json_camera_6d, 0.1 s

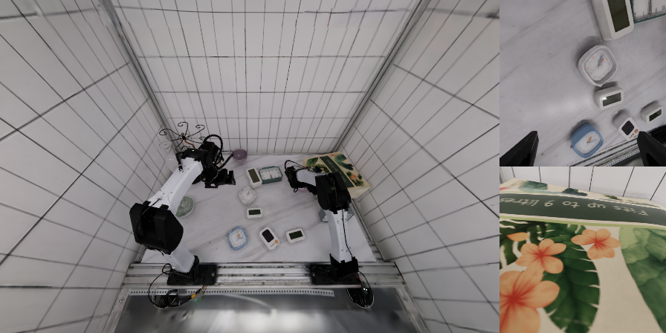R 423 95 883, 95 0 32, 25 64 -73, 93. L -119 87 709, 36 51 79, 93 -18 -31, 92. Camera 800, 0 -65 -76
{"right": {"position": [0.423, 0.095, 0.883], "rotation": [0.206, -0.767, -0.607, 0.245, 0.641, -0.727], "gripper": 0.093}, "left": {"position": [-0.119, 0.087, 0.709], "rotation": [0.014, -0.844, 0.536, 0.935, -0.179, -0.307], "gripper": 0.092}}

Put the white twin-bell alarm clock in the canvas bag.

{"right": {"position": [0.425, 0.105, 0.888], "rotation": [0.240, -0.782, -0.575, 0.241, 0.622, -0.745], "gripper": 0.093}, "left": {"position": [-0.119, 0.087, 0.709], "rotation": [0.015, -0.844, 0.536, 0.934, -0.179, -0.309], "gripper": 0.093}}
